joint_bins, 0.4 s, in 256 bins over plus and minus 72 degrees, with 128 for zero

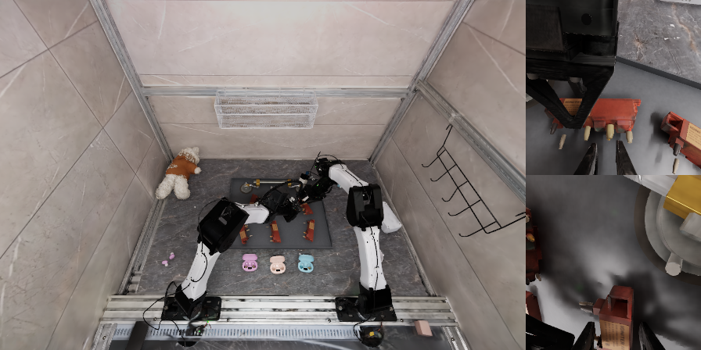R joints 10 141 117 -69 -30 -12, 443 -146 31, -13 49 -86, 32 -80 -50, 38. L joints -40 127 77 13 20 15, 392 -109 47, 33 -75 -57, -91 -41 0, 15. Camera -121 62 902, 64 0 -77, 0 -100 1

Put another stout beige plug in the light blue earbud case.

128 128 128 128 128 128 68 126 133 134 128 127 127 45
